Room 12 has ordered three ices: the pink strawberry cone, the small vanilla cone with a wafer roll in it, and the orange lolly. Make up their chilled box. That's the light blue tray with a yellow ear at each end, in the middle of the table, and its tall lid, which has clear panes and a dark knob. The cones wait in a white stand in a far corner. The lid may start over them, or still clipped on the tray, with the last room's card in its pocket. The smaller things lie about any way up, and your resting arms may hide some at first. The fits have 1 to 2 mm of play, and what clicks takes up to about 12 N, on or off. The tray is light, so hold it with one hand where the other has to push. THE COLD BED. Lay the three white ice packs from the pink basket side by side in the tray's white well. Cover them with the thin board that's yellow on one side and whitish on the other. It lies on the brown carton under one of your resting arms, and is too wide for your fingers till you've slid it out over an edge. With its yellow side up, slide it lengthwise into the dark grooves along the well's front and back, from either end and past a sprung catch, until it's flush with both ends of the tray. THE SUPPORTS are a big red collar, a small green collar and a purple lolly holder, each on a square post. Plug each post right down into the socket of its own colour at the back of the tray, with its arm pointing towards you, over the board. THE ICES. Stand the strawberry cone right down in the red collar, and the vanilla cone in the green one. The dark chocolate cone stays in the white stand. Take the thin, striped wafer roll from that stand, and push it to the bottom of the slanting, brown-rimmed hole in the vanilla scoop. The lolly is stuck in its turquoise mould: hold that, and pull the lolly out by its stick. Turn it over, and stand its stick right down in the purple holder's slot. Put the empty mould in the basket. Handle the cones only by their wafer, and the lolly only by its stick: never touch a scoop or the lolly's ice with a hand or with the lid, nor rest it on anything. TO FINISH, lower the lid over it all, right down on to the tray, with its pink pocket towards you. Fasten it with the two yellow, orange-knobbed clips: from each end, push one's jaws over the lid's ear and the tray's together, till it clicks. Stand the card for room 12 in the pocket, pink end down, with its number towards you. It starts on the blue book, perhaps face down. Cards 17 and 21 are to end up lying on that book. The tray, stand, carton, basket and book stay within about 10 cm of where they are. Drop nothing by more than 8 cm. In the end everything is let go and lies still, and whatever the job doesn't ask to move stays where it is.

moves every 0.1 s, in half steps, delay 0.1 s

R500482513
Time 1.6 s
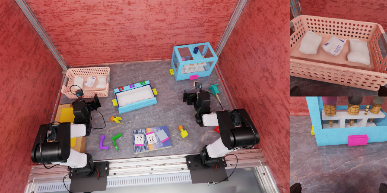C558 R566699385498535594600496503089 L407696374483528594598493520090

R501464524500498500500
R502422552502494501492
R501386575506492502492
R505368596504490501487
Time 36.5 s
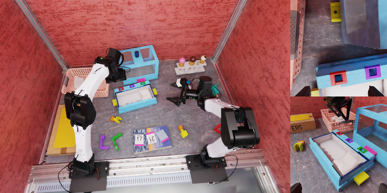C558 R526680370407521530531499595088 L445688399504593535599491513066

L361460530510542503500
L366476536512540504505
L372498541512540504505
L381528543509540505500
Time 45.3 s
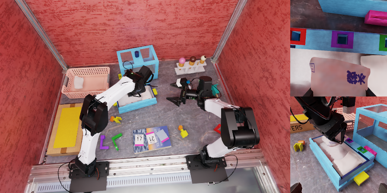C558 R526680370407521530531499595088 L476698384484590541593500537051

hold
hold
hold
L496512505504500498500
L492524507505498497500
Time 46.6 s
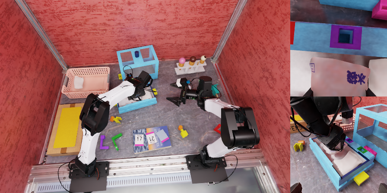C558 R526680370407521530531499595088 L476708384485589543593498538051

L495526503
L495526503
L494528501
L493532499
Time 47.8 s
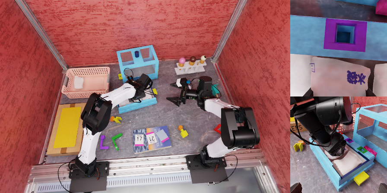C558 R526680370407521530531499595088 L476714385485589544593497538051

L496506499
hold
hold
hold
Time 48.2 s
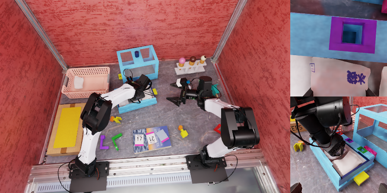C558 R526680370407521530531499595088 L475715385485589543592497538051

hold
L500500500500500500516
L500500500500500500516
L501500498500500500511
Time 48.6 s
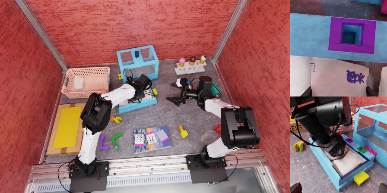C558 R526680370407521530531499595088 L475715385485589544592497538066

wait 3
L500478497
L500458497
L493422497
L489386501501502498500
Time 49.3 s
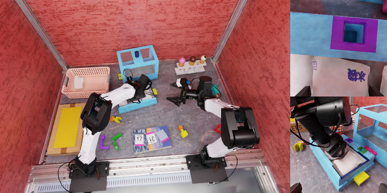C558 R526680370407521530531499595088 L475713384484589542592499538066

L444374509498506499500
L398374513496508502500
L354396519492510504500
L344418522491514505500
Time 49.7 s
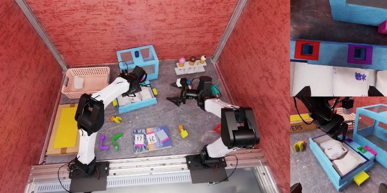C558 R526680370407521530531499595088 L461698389482589542592500539066

L352440525492520504500
L364450527493526502500
L367458532494528501500
L366462536497528500500
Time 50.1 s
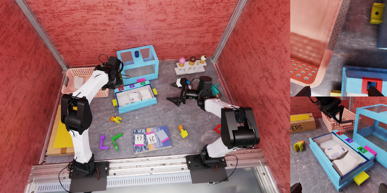C558 R526680370407521530531499595088 L437694393480590538593506537066

L371464543502528501500
L373476547503528502500
L378494551503528502505
L378510556502528504505
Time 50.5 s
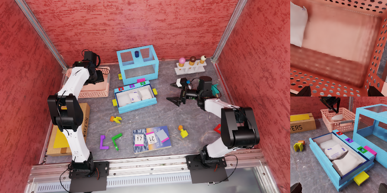C558 R526680370407521530531499595088 L411690399480590538595508531067

L381520559503526502500
L384518558505526504500
L402512555507524503500
L418508552507522503500
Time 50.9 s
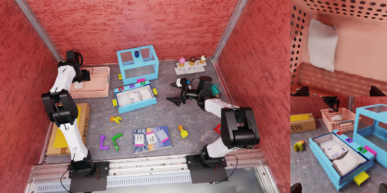C558 R526680370407521530531499595088 L385696406478590537596513524070

L445502543509520502500
L466500537508516499500
L490496525507514498500
L503490522508510496500
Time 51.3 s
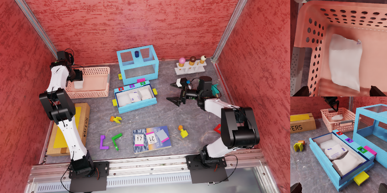C558 R526680370407521530531499595088 L376699409478590539597516519070

L508488519507508495500
L509488517507506495500
L509488517507506495500
L510492513505506494500
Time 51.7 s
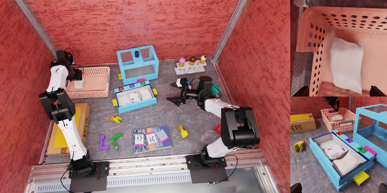C558 R526680370407521530531499595088 L376698410478589540597516518070

L510496510505504494500
L506498505
hold
hold
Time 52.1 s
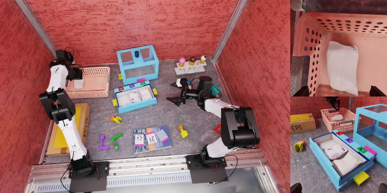C558 R526680370407521530531499595088 L378697412481589542598513516070

hold
hold
hold
L495518506502500501500
L493538512500502503500
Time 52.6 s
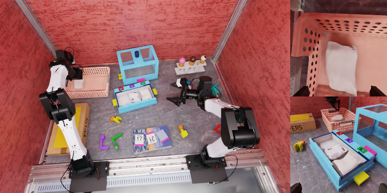C558 R526680370407521530531499595088 L378697412482589542598512516070

L492572519499504502500
L491600524497506500500
L489606520497506500500
L490594515
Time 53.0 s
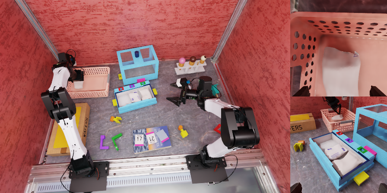C558 R526680370407521530531499595088 L377707414482589542598513514070

L491564511
L493540512
L494520511
L497514507
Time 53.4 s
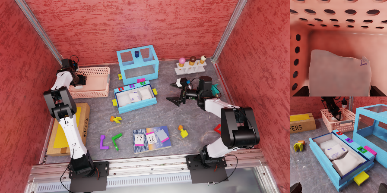C558 R526680370407521530531499595088 L375717416483589542598513513070

L499512502
L501514498
L502514497
L502514494
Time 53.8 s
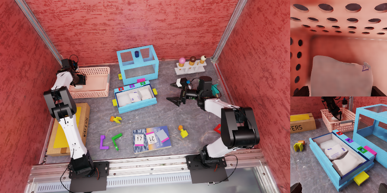C558 R526680370407521530531499595088 L375718416482588543598513513070

L502510497498500499495
L501504498498500499495
L501502498498500499490
L501502498500500500490
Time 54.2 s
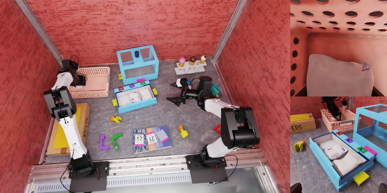C558 R526680370407521530531499595088 L375719416483589543598513513063

L500500500499500502490
L498500499499500502490
L498500499499500502490
L498500499499500502490
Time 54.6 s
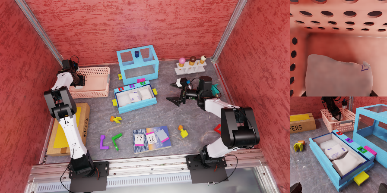C558 R526680370407521530531499595089 L375719416483589543598513512054

L498500499499500502490
L500500500500500500495
L501500498498500499495
L506488499500500500495
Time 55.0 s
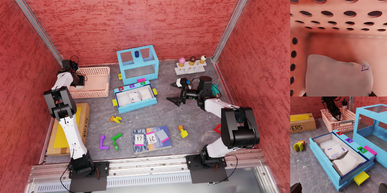C558 R526680370407521530531499595089 L375719416483589543598513512052

L509476502500500500505
L512464502
L513452500
L517424501
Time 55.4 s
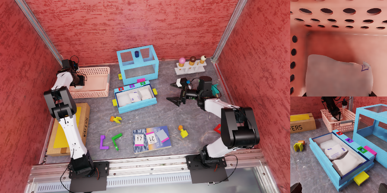C558 R526680370407521530531499595089 L376718415484590542599512512052

L525396504
L547368499506498502500
L564348490507496501500
L591346466506490499500
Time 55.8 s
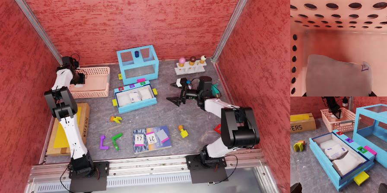C558 R526680370407521530531499595089 L381711414485592537599512510052

L608344448508486499500
L621356435508482499500
L624378425504478498500
L626404422502476497500
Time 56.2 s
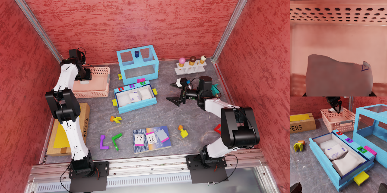C558 R526680370407521530531499595089 L398695408486592537599511511052

L623424417501474498500
L625440411503470500500
L627442412504468501500
L627458415509468502500
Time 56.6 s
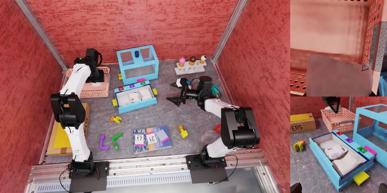C558 R526680370407521530531499595089 L425689394484593532598511517052

L627474417512466504500
L615502423513464506500
L605520436518464507500
L579530456522466505500
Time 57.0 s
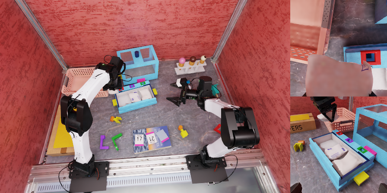C558 R526680370407521530531499595089 L449694381479593529596514524052

L560528476526468503500
L532516498526472503500
L518510509524476502500
L504502511519482502500
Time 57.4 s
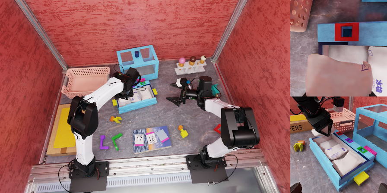C558 R526680370407521530531499595089 L459700377476591533593513533052

L497496507515488504500
L492488507512490504500
L491486505509492505500
L490486503509494505500
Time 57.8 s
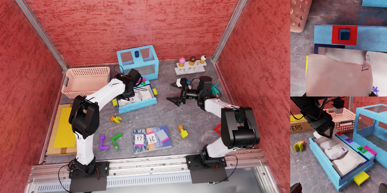C558 R526680370407521530531499595089 L459701378475591534592512537052

L490486503508494506500
L492488501506496505500
L496488499505496504500
L498490499
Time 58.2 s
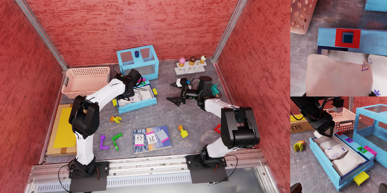C558 R526680370407521530531499595089 L458701378472589536591513539052

L498492499
L498492499
L498492499
L500494497
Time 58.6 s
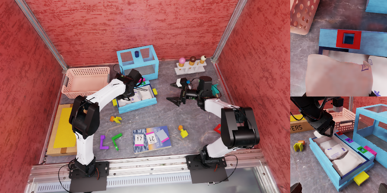C558 R526680370407521530531499595089 L458700378471589536591514540052

L500492500
L500492500
L500494500
L502492501
L502492501
L502494501
L502494501
L502496501
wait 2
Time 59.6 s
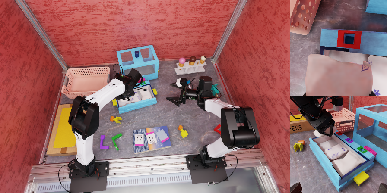C558 R526680370407521530531499595089 L458700378471588537591513540052

hold
L500512503502500494500
L500522503503500490500
L500532500502500491500
L503540500501500493500
L505546504499500494500
L505552504
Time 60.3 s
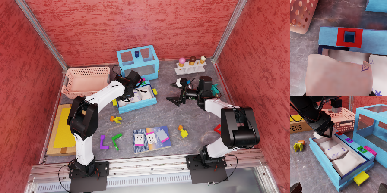C558 R526680370407521530531499595089 L458703378473588538591511540052

L503556502
L502560501
L502560501
L502558501495500496500
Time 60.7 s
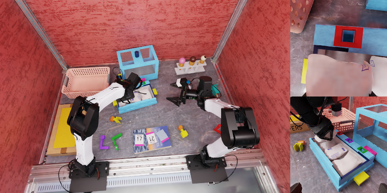C558 R526680370407521530531499595089 L458706378474588540591509540052

L503552500494500498500
L500554497491500498500
L500558497491500498500
L498564496490500500500
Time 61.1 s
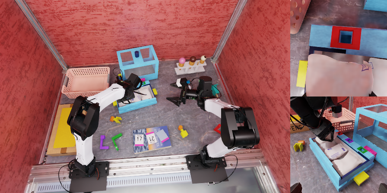C558 R526680370407521530531499595089 L459707379475587541591507540052

L498566493490500500500
L498560493490500500500
L498552493490500500500
L497546495490500500500
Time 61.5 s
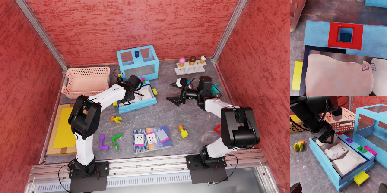C558 R526680370407521530531499595089 L459710379475588541591508540052

L497544495490500500500
L498544493490500500500
L498544493490500500500
L498538493492500501500
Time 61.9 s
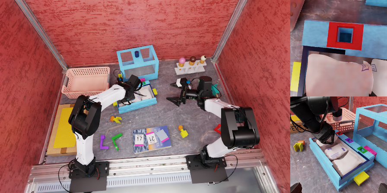C558 R526680370407521530531499595089 L459712379475588540591508540052

L498524493
L500508497
hold
hold
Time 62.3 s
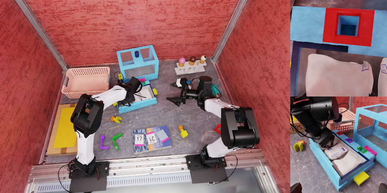C558 R526680370407521530531499595089 L458715378475589537591509540052

hold
hold
L498500499500500500515
L498500499500500500515
